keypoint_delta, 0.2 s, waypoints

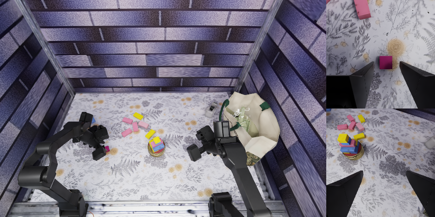R 167 715 379, -33 78 54, 86 2 50, 82. L -318 844 428, 31 94 13, 43 -2 -90, 48. Camera 888, 0 77 64, 100 0 0

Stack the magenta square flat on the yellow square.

R500500500504500502496500498 L500520500498500504502500496
